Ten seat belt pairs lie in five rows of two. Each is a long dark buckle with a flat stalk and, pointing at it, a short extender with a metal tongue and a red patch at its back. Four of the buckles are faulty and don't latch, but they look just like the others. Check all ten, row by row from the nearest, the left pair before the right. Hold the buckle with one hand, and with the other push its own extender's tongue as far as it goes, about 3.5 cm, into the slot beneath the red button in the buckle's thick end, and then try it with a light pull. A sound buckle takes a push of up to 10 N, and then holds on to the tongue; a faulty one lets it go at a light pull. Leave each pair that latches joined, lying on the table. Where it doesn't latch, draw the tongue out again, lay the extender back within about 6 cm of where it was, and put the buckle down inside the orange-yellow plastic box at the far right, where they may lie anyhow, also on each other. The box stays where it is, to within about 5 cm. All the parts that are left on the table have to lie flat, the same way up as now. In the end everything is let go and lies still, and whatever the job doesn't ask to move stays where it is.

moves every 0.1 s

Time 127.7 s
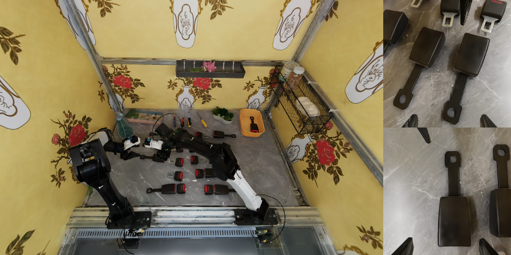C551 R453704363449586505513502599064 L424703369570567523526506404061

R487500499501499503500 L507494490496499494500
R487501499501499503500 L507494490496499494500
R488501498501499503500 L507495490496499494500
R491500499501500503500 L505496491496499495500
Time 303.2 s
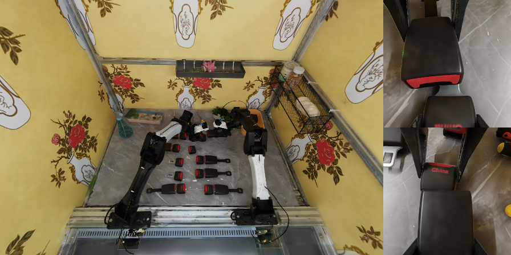C551 R540715410423563494487494599048 L519718404574568504503503400049

R520518500497502497490 L472503506499493510490
R518517500497502497490 L472503506499493510490
R512513500498501497490 L472503506498493510490
R505506499499500497490 L474503505498493510490
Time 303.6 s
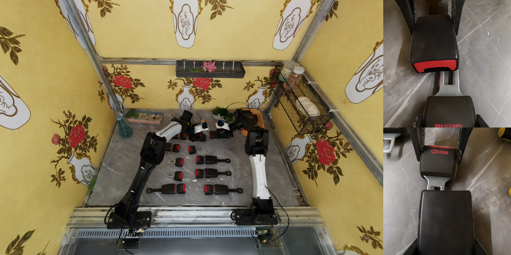C551 R544719410423564494489496599048 L519718404573568504504502400049

R501504499500499497490 L476503504498494510490
R500503499 L478503504499494509490
L483503504500496506490
L490503502500498504490
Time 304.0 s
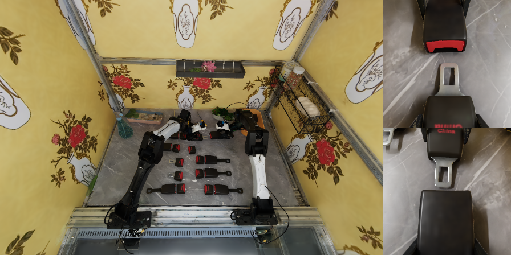C551 R545720410425566493489497599048 L514718405568573507509501400049

R499497500 L498503500
R499497500 L502503499
R499497500 L502503499
R499497500 L502503499
R499498500 L502503499
R499498500 L502503499
R499498500 L502503499
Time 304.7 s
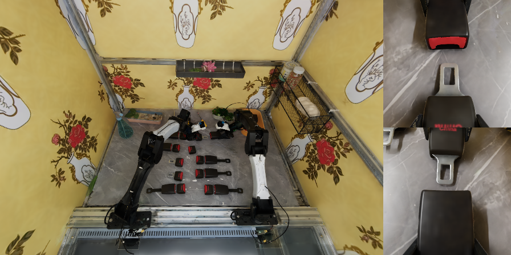C551 R545720410425566493489497599048 L513718405567574507509502400049

R499498500 L502503499
R499498500 L501503500
R499498500 L501503500
R499498500 L501503500
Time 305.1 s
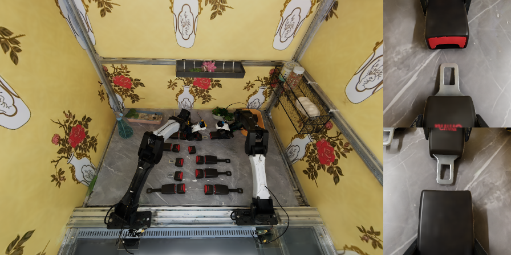C551 R545720410425566493489497599048 L513718405567574508509502400049

R499498500 L501503500
R499498500 L501503500
R498498500 L501501500
R497499500 L501499500
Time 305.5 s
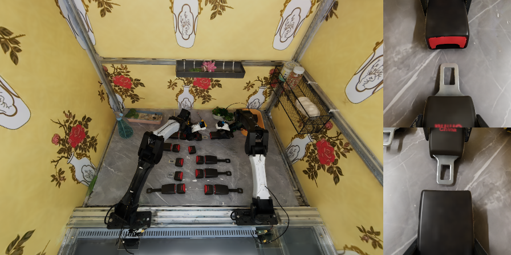C551 R545720410424565493489497599048 L513718405566574508509502400049

R495500499500501500490 L501499500
R493500498 L502498500
R491500498500502499490 L503498500
R489500498 L503498500
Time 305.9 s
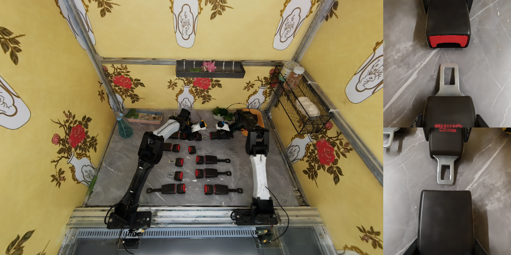C551 R545720409424564495490497599048 L512718405566575508509502400049

R488501498 L503498500
R487500499 L503498501
R486500500 L503498501
R485500500 L503498500
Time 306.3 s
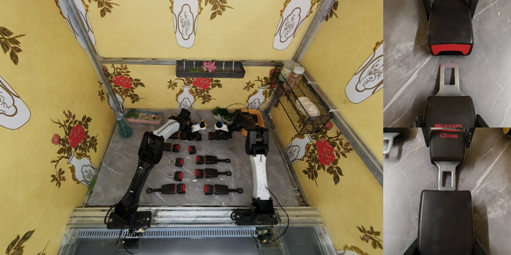C551 R542720409423564495491497600048 L512718405565575508509502400049

R483499499501500499490 L503498500
R482498499501500500490 L503498500
R482496499501499502490 L509496499501502495490
R483495500 L513494499502503494490
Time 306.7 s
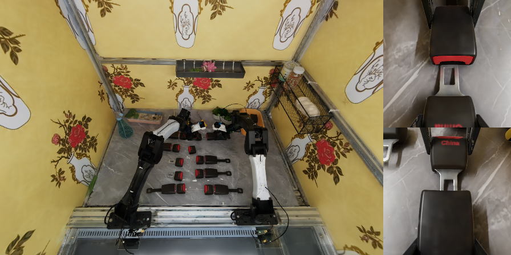C551 R539720408423564495491498600048 L512718405566575508510502400049

R484495500500499503490 L513493500502503493490
R483495499 L517493500502503493490
R482494499501498502490 L520493500502503493490
R481494499501498502490 L523493500503503493490
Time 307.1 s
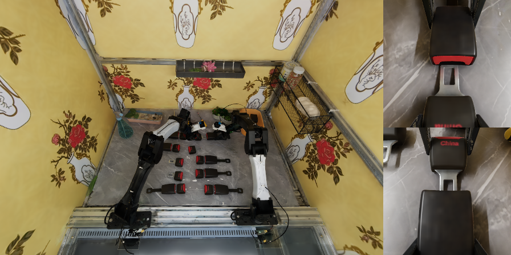C551 R539720408423563495492498600048 L512718406566575508510501401049

R481494499501498502490 L523493500503504493490
R480494498501498502490 L526493499503504493490
R479494497501497503490 L528493499503504493490
R484495497 L526493497503503494490
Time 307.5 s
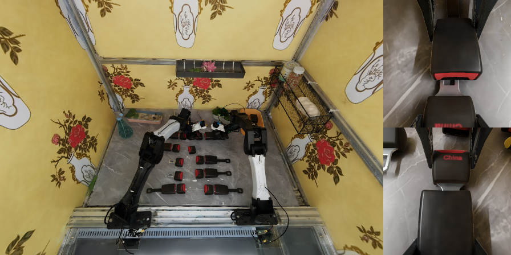C551 R536720408422562495491497600048 L514718407567574508510502400049

R489496498 L524493496503503495490
R492497499 L522493495503503495490
R493498500 L519493496502503495490
R494498500 L518493496502503495490
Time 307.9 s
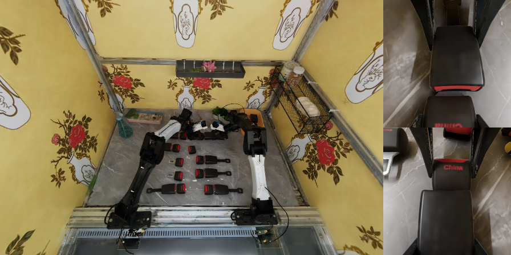C551 R535719408421561494491497600048 L516718406568573508510502400049

R494498500 L518493496502504495490
R494498500 L517493496502503495490
R495498500 L516493496502503496490
R496499500 L515493496502503496490
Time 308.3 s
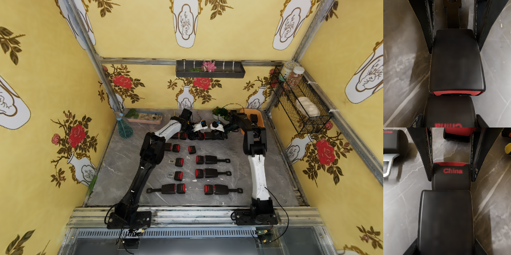C551 R535719407421561494491498600048 L516718406568572508510502401049

R496499500 L514493497503503496490
R496499500 L514493497503503496490
R496499500 L513494497503504497490
R496500500 L512493496502504497490
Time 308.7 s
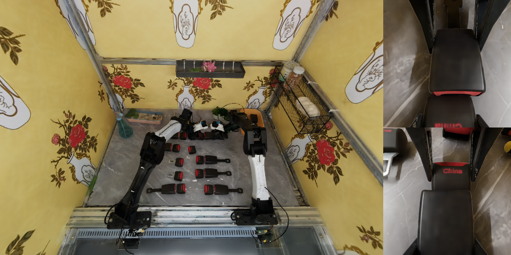C551 R535719408422562494491498600048 L517718407569572508510502401049

R495500500 L511494496502504497490
R495500500 L511493496502504497490
R495499500 L511493496502504497490
R495500500 L511493496502504497490
R496500500 L511493496502504497490
R496500500 L511493496502504497490
R496500500 L511493496502504497490
R496500500 L511493496502504497490
R500500500 L507494496502503497490
R504501501501499499490 L503496496502503498490
R510502501 L497497496501503499490
R515503501500500498490 L491499495500502500490
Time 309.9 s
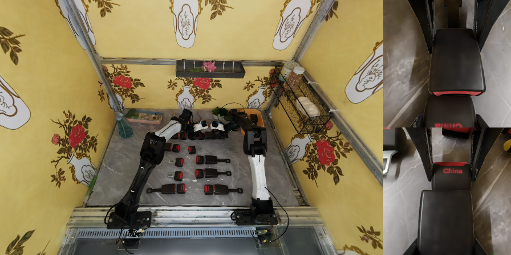C551 R536718408423564495491497600048 L517718407570571509510503401049

R519504500 L484500494500502502490
R523505501499500499490 L478502494499501503490
R526504502499501499490 L472503494497499505490
R527502503 L465504495496498507490
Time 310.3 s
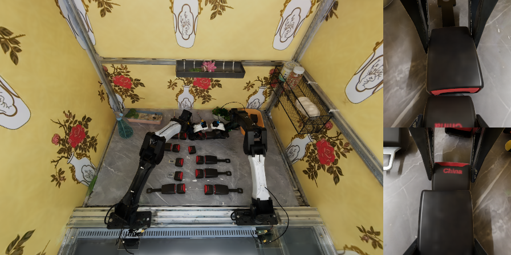C551 R537717408424565494488496599048 L518718407572568509507506400049

R529503505 L467500496495496508490
R530504506498502500490 L468496497494495509490
R529509505496503500490 L468496499494494509490
R529515501495503500490 L471497499494494509490
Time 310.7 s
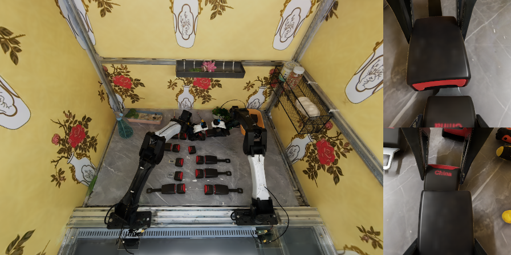C551 R538714410425565495486491599048 L518718406573568508505506400049

R527520498494503500490 L474497500494493509490
R526520498494503500490 L475498500495493509490
R525518500495504500490 L475501501495493509490
R525514501496504500490 L472504504496492509490
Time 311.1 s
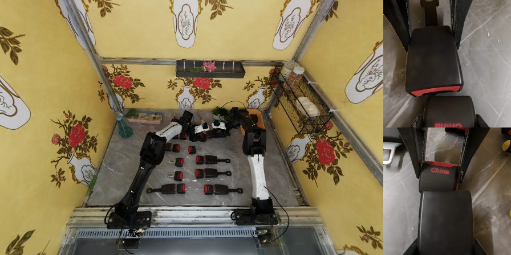C551 R538717410425565493485494599048 L520718404573568506504505400049

R525512501496504500490 L469504507496492509490
R524512501496504500490 L467504508496492509490
R524512501496505500490 L467504508496492509490
R524513500496505500490 L467504508496492509490
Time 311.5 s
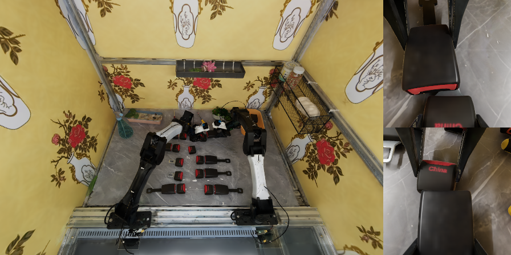C551 R540717410425565494486493599048 L520718403573568506504505400049

R521512500496504500490 L467504508496492509490
R513511498496502500490 L467504508496492509490
R503508496497500500490 L470504506496492509490
R498503497 L471504505496493509490
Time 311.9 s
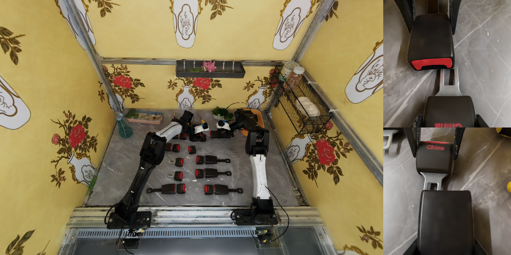C551 R546719411423564495490496599048 L519718404572569506505504400049

R498502498 L473504505497493509490
R498501498 L482505502497496506490
L493504497498499504490
L502504493
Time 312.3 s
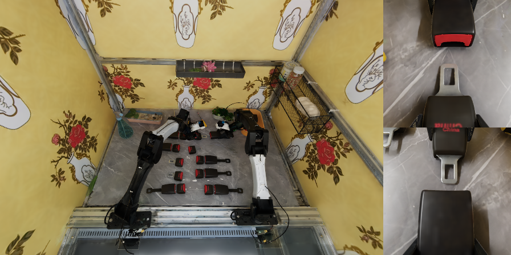C551 R545720410424565494489497599048 L512718407567573510512502401049

L505504493
L504504494
R501498501 L502504496
R501497501 L502504496
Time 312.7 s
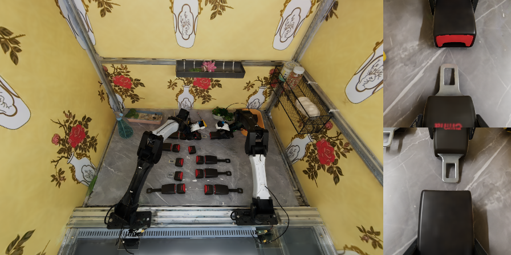C551 R545720410424565493489497599048 L512718407567573510511502401049

R501497501 L502504496
R500497501 L502504496
R500497501 L502503496
R500497501 L502503497
R500497501 L502503497
R500497501 L502503497
R501498501 L502503497
R500497501 L502503497
R500498501 L502503497
R500498501 L502503497
R500498501 L502503498
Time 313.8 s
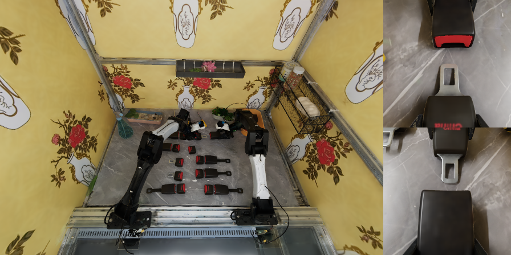C551 R545720410424565493489497599048 L512718406567573509511503401049

R500498501 L501503498
R500498501 L501503499
R500498501 L501503499
R500498501 L500503499
R500498501 L500503499
R500498501 L500503499
R500498501 L500503499
R500498501 L500503499
R500498501 L500503500
R500498501 L500502500
R500498501 L500502500
R498499501 L500500500
R496499501 L500498500
R495500501 L500498500
R492500501 L500497501
